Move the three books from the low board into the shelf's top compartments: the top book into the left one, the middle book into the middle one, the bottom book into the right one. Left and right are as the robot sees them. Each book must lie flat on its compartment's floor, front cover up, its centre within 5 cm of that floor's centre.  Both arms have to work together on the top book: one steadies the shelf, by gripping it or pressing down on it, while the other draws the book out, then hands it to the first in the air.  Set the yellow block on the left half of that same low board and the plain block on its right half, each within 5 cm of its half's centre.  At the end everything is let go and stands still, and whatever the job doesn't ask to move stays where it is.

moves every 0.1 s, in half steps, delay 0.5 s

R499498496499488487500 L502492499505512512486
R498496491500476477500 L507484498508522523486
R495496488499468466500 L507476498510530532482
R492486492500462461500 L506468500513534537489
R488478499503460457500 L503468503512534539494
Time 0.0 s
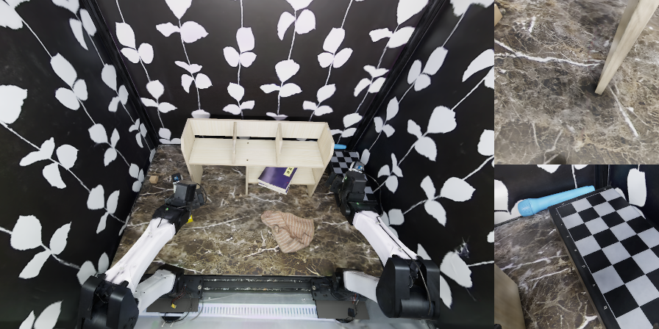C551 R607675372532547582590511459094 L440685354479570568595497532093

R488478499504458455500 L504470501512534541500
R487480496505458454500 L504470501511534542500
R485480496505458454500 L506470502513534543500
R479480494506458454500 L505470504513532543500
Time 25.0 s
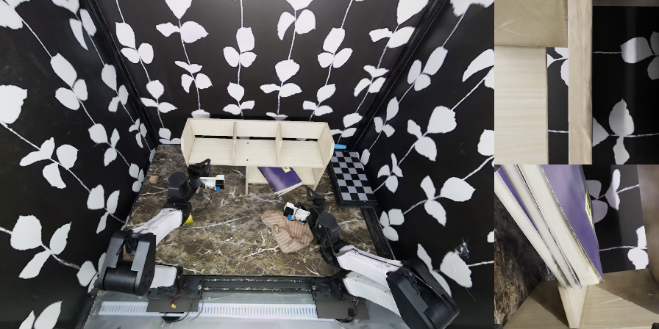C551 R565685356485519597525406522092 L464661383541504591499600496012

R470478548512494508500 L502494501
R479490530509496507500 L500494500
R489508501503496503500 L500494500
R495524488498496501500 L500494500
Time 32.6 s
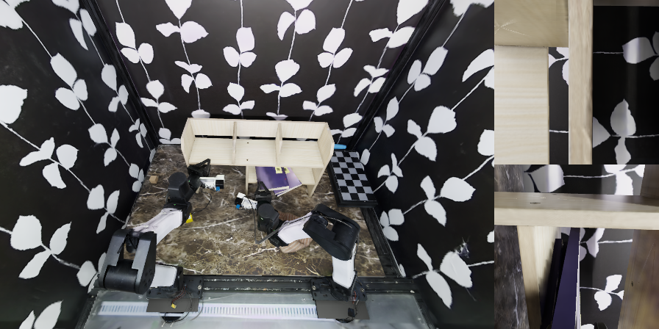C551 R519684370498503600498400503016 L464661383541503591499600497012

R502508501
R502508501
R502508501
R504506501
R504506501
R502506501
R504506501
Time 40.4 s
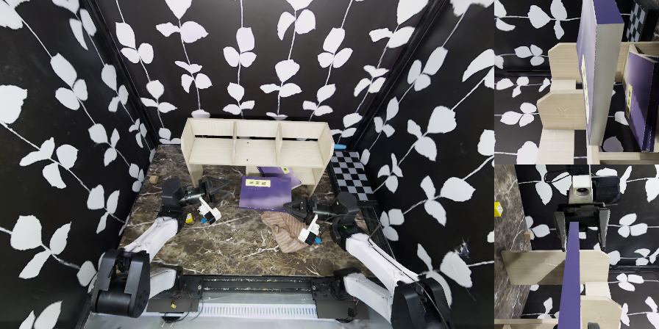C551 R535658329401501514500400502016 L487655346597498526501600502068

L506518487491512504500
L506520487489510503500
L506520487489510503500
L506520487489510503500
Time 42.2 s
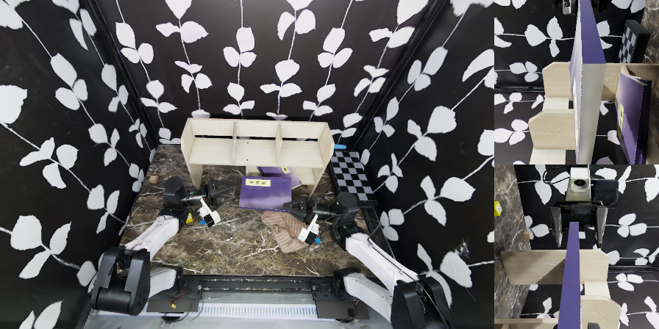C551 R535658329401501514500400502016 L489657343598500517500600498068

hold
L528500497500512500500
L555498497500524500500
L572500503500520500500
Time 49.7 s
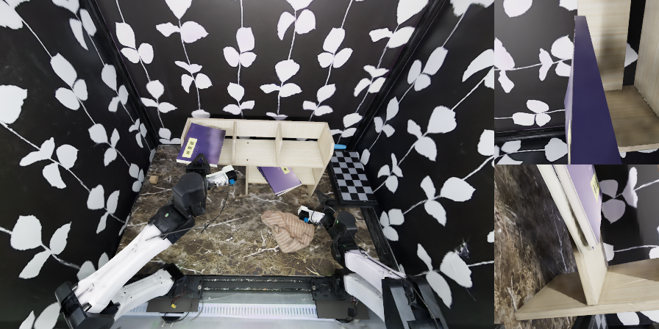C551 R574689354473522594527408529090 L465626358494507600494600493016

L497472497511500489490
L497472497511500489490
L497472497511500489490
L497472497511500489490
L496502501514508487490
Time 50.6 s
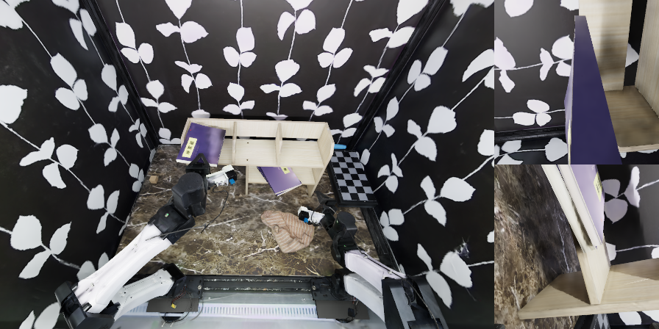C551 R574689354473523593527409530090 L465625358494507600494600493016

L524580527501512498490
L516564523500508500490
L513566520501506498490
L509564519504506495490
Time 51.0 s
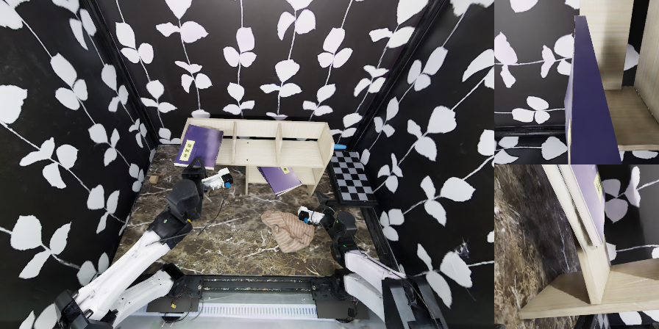C551 R574689354473523593527409530090 L462631358497502600498600498016

L505560518504504495490
L504568522502502494490
L506568524502504494490
L505560528502504492490
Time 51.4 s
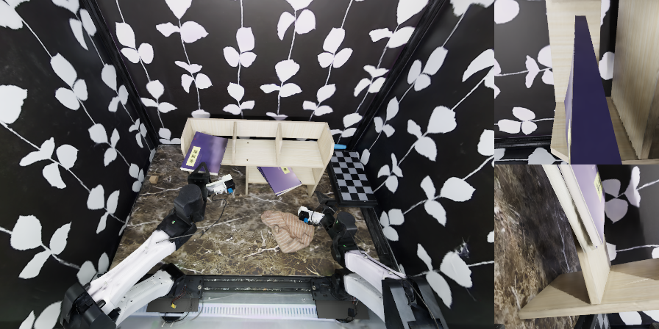C551 R574689354473523593527409530090 L465642361501504600496600496016

L502554530502504494490
R495492511502500501500 L505526535504504493490
R490482520504500499500 L508514539504504495490
R483484533506502502500 L507516541
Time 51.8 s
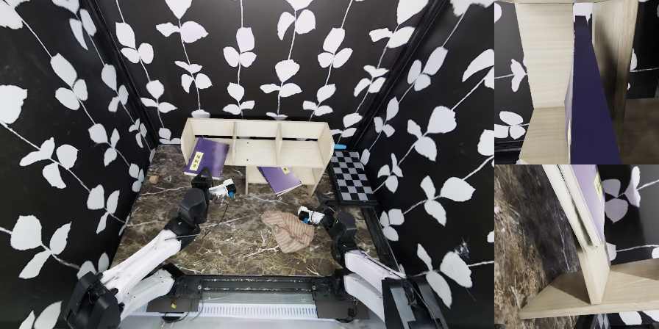C551 R574689354473523593527409530090 L465653364500506600496600494016

R473476544508504500500 L507518543
R462476562510506501500 L505518535
R456472575514510502500 L505520526
R467468566516510502500 L505520518496506501490
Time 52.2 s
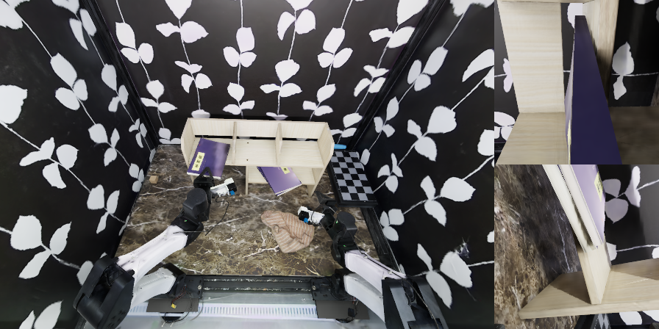C551 R574691354473524593527409532090 L465656369500503600500600497016

R473468569515510504500 L505520512496504501514
R475468574515510504500 L506522508494504500500
R474476570513508504500 L505522505494504500522
R481484555512504503500 L505534504491504504511
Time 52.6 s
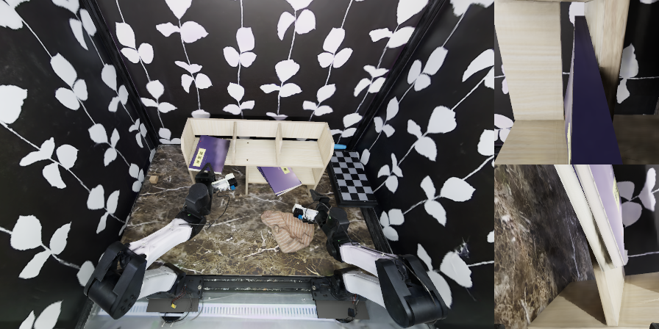C551 R567693360472528592526410535090 L465657375500502600500600498016

R493494527510504503500 L504536501489504503526
R496502513506502502500 L504544499486504505521
R498524499500502500500 L502558471483504508522
R501546490492500498500 L501570444480502511511
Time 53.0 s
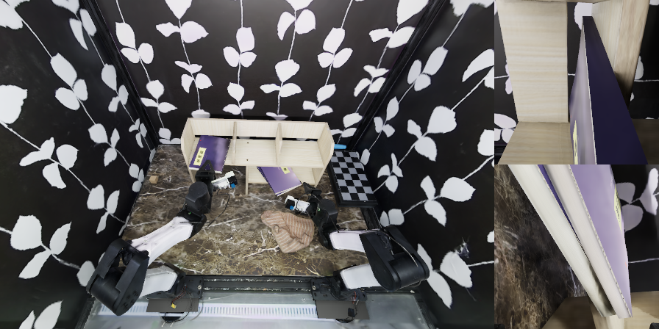C551 R563694370475527593527410533090 L465655375500499600501600501033

R500558485488500497500 L489574420478502513506
R497554487487500496500 L483576412476500512500
R496556484485498496500 L477580432473498513500
R483556479483496493500 L458594449462496517508
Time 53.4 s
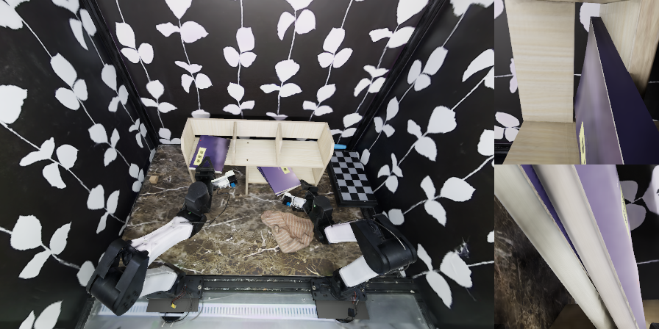C551 R562696372477527593527410533090 L465654375500497600502600503063

R470554475483494493500 L441612465451496520508
R470552475483494493500 L449616475451498520505
R462550473483492493500 L441618488445500518500
R458548472483490493500 L441620496439502518500
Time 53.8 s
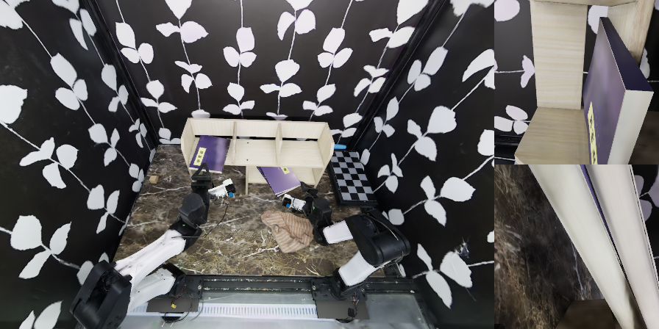C551 R563699372478527594528410533090 L464651362502493600505600507069

R456548471483488493500 L442612499439504516500
R454548471484488491500 L448606502439506512500
R457546474484490491500 L452610508437510510500
R459544476484490491500 L454622510435510511500
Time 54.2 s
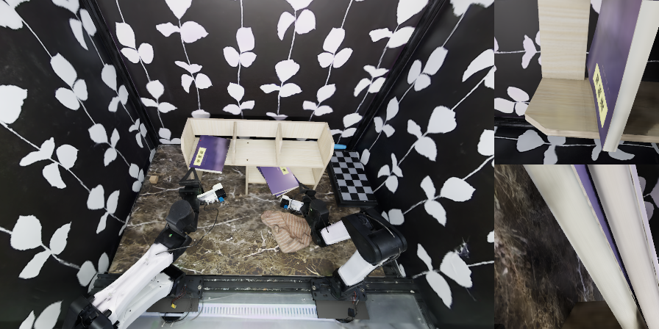C551 R561700371479527594528409532090 L454651357497499600504600501076

R460540481486490492500 L450620515433512509500
R461536485488492492500 L452618518432512506500
R454534485488492492500 L443606518435512503500
R462532487488492492500 L470592504446512500500
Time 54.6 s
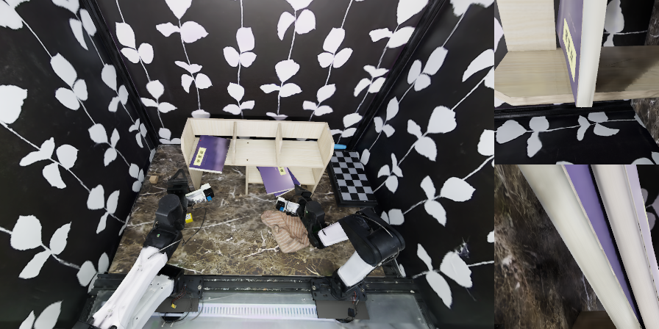C551 R554700368476528593526409534091 L440655358490514599500599486076

R472534490488492492500 L472588505449514498500
R480534490488492492500 L468584512447512498500
R478534488488494492500 L449584525441508496500
R480536488488494492500 L464584511449506496500
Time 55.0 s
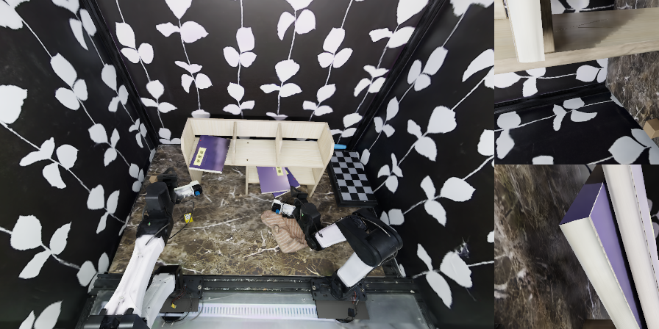C551 R550701367474528592524409535091 L427663365486535592497593464076

R484520489491494493500 L471586507448508494500
R490504493495496496500 L469588506446508493500
R491490495498498499500 L453586518441504494500
R494470498502500501500 L447594519437500495500
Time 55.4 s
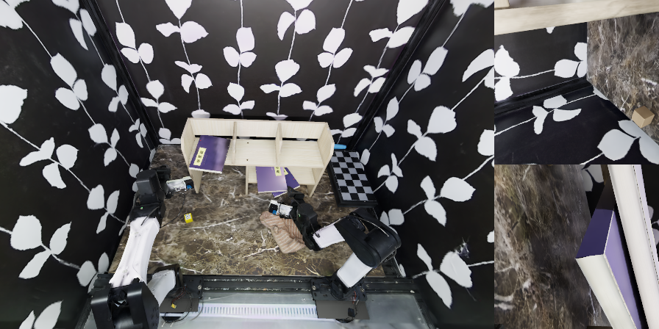C551 R547701366474529592524409535091 L418665371486548587496587451076

R498454501507504504500 L449602511433498496500
R499448504509504505500 L455604498435498496500
R489444509515508500500 L455612492431496495500
R480444513518510495500 L455618490424496496500
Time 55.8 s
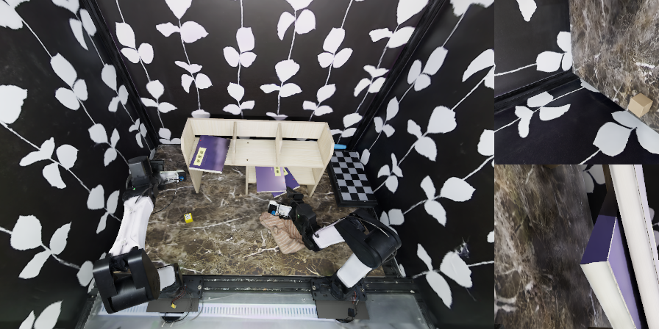C551 R547700365473529592523410536091 L410667379484558580495580440076

R479454515517508492500 L470608481433496494500
R461464520521510485493 L473618476429496495500
R444476524525514476493 L477626469422496495500
R422480526529514471489 L472628480422496495500
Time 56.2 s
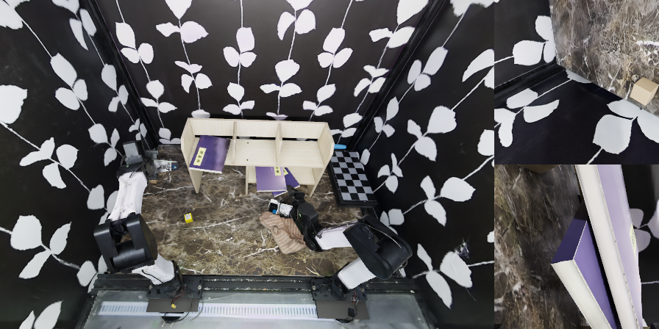C551 R547695365474526593525409532091 L400670388480570568494569428076

R431476524531516471493 L478634475422496495500
R454466523529516477500 L489626456427496492500
R469462521526516482492 L497614445436498491500
R475468516523514486492 L502602440445498489500
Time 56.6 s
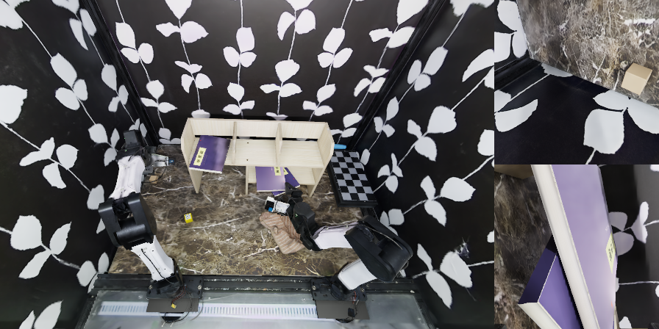C551 R540691366478521595520406526084 L392676395475581554495554416076

R476476512518510488495 L506596441451500489500
R476482510515508490500 L509594444454500487500
R481484509513506491500 L511592447456502488500
R481484509512506493500 L510588449458502486500
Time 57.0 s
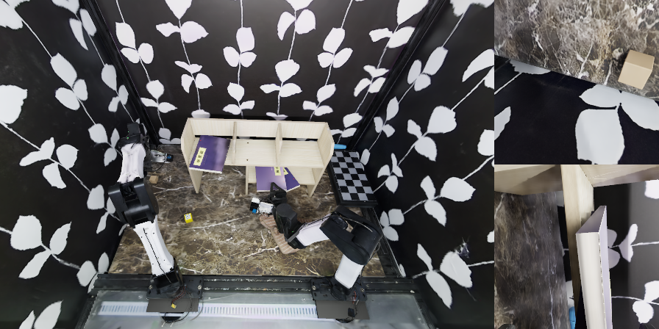C551 R530691369484514598508402516075 L385685401470588537498538408076

R479486507510504492500 L510586449460502487500
R478486506510504494500 L510586449460502487500
R478486506510504494500 L511586447460502487500
R484488506509504496500 L513580445462502487500
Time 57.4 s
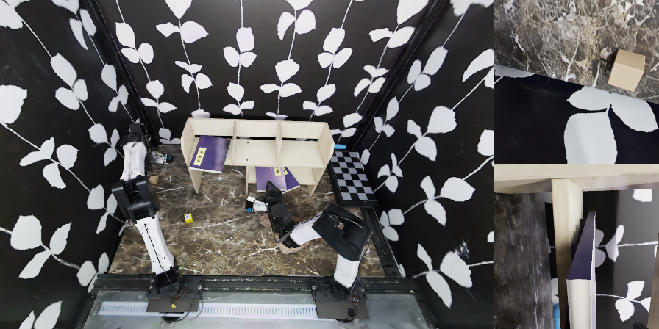C551 R527690370488510599502401510070 L384689402470590531499533405076

R489492503507502498500 L514576444463502485500
R493492504506502500500 L515570444464502486500
R491492504 L515570444464502486500
R491492502 L516572442464502486500
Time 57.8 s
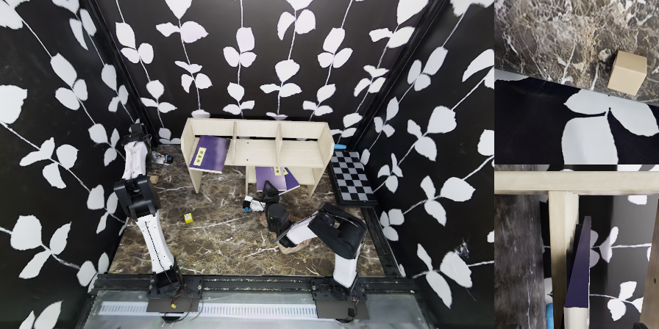C551 R525689371489507599499400507070 L383691403469591529499530405076

R491492504 L516572442464502486500
R491494504 L516572442464502486500
R491494504 L516572442464502486500
R491494504 L516572442464502486500
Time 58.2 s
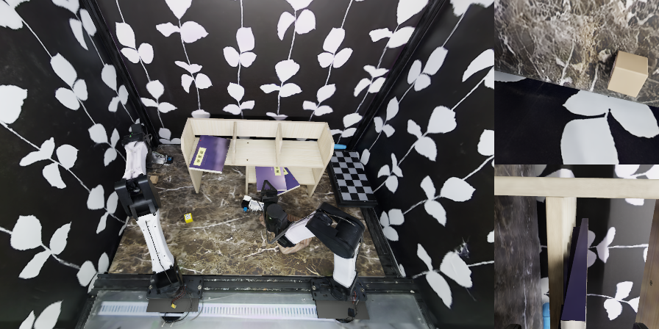C551 R524689371490506599498400506070 L383692403469591528499530405076

R491494504 L515568446466502487500
R491494504 L513554452472502488500
R491494502 L511532461479500492500
R494494500 L510514470485500494500
R498494499 L511510474487500494500
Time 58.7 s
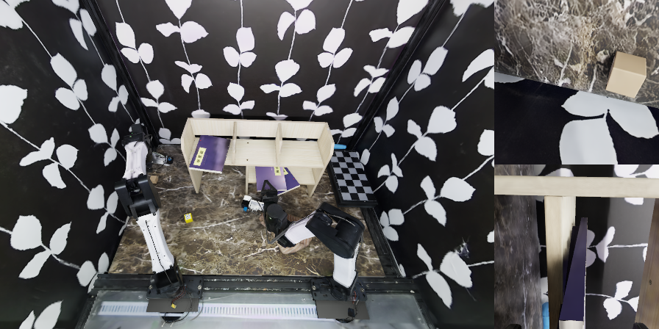C551 R524688371490506599498400506070 L383694402470592526499527404076

L511510476489500495500
L510510478489500495500
L508508477489500495500
L508508477489500495500
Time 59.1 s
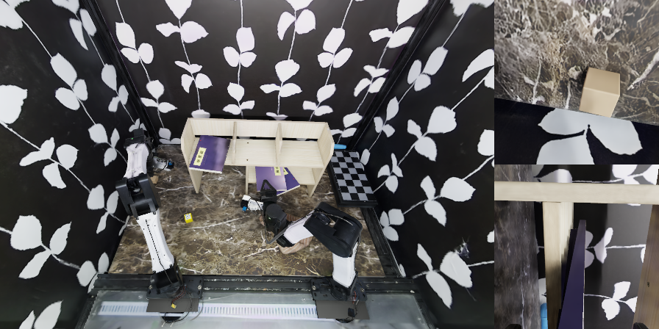C551 R523688371490505599498400505070 L383699399472594519500520402076

L508508477489500495500
L508508479491500495500
L508508479491500495500
L507508483493500496500
L507508483493500496500
L507508483493500496500
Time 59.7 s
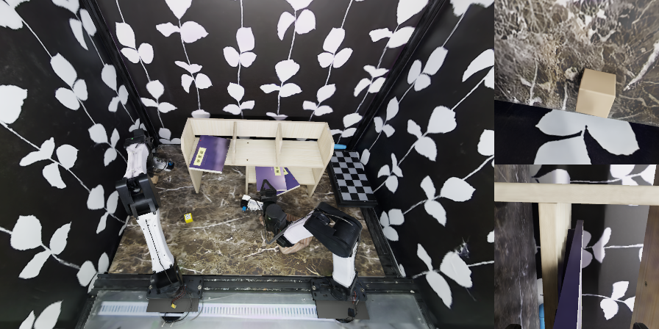C551 R523688371490504599498400504070 L383699398472594519500519402076

L507508483493500496500
R492504500499506498500 L507508483493500496500
R484506500497512497500 L507508483493500496500
R480510499497514497500 L506506485493500496500
R486520498493516494500 L505502489
R496526499492518492500 L504500495
R502522501491516493474
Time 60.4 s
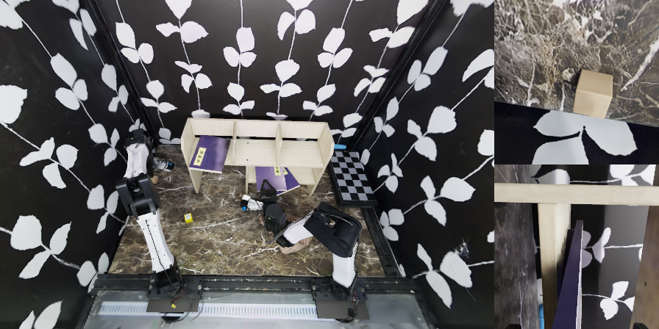C551 R523687371491504600499400504070 L384700398473595518500518402076

R504516501495512496474
R506514500497508497464
R506514500497504497477
R504510499499502498466
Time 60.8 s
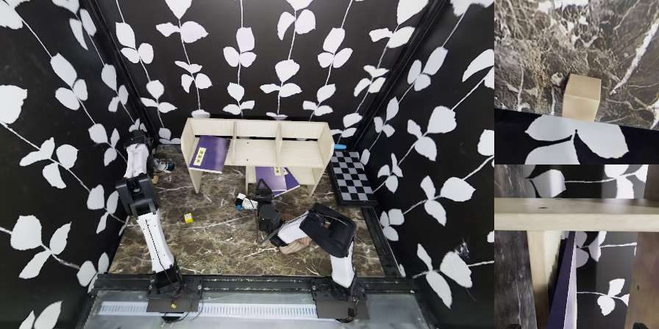C551 R519687371496503600499400503070 L384701396474595515500515401076

R502504501498502499477
R502504501498502499492
R502504501498502499492
R502504499498502499492
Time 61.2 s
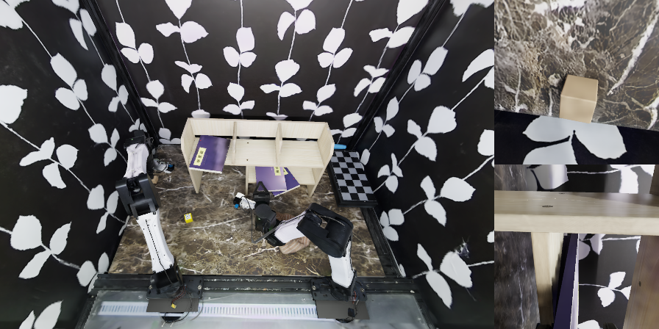C551 R519687371501504600498400504022 L384701396474596514500515401076

R502504501
R502504501
R502504501
R502504501
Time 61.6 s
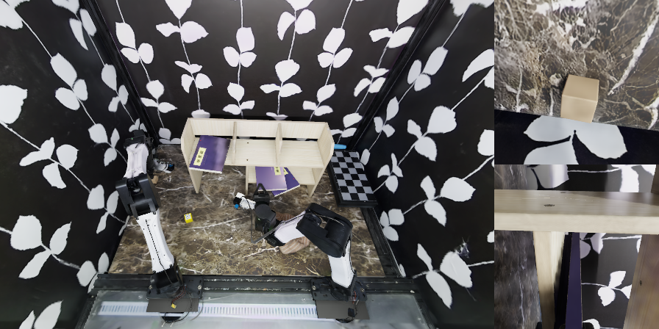C551 R519687371501503600499400503009 L384700396474596515500515401076

R502506501
R502506501
R502504501
R502504501
R502504501
R502504501
R502506501
R502506501
R502506501
R502506501
R502506501
R502506501
R502506501
R502506499
R502504501
R502506499
R502504499
R502504501
R508480488501500496492
R513456477504500495492
R516442457503500497492
R517428440502500501492
R514424425501500504492
R516426419498500506492
R519442422496500507492
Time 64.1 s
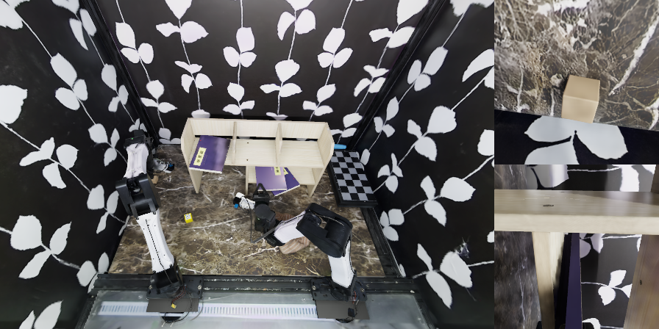C551 R519687370502504600498400504009 L384700396474596515500515401076

R521450423494502507492
R521454423492504506492
R520454419490504506492
R520442412490504506492
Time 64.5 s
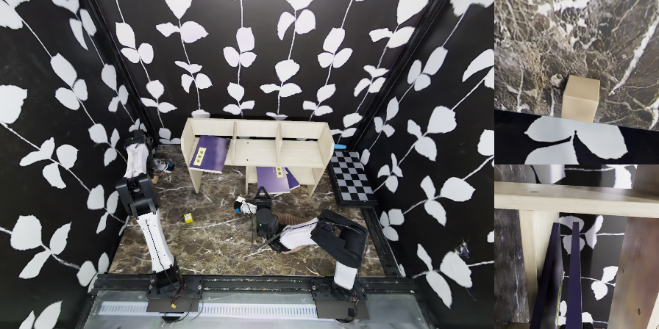C551 R519679360501506600496400506009 L384700396474596515500515401076

R521432408488504505492
R513416416491504504492
R512408427494504500492
R503412451499504489492
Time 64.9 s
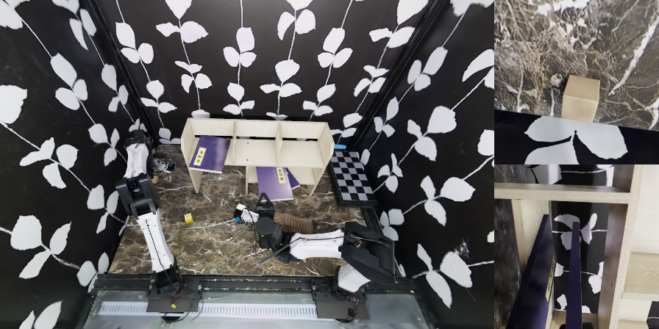C551 R520672347499510600498400510009 L384700396474596515500515401076

R494416469503504480492
R488398499510506486492
R478380519514510494492
R470374533518508497492
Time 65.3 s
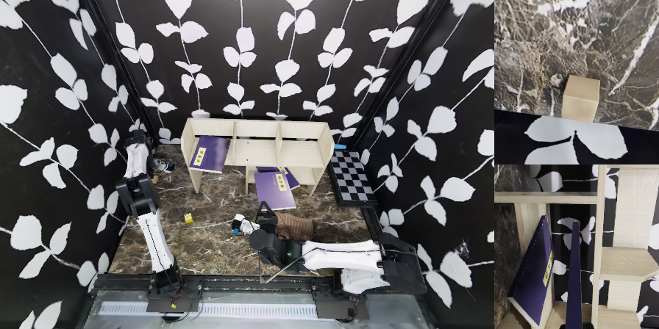C551 R517660333495515599502401515009 L384700396474596515500515401076

R462366541519508499492
R463378558518508501492
R462388570518508503492
R468408578515506504492
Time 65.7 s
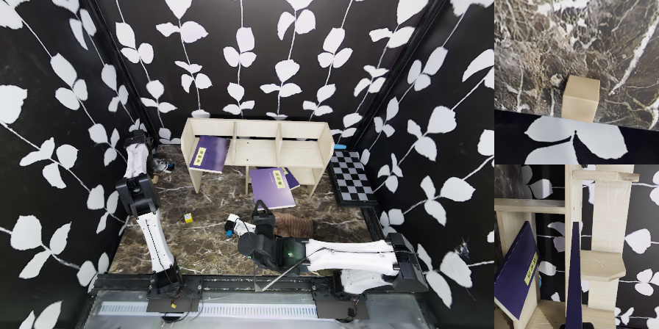C551 R512646330494514599497401514009 L384700396474596515500515401076

R472426577513504504492
R478438564511500505492
R483454553509498505492
R488464544509498507492
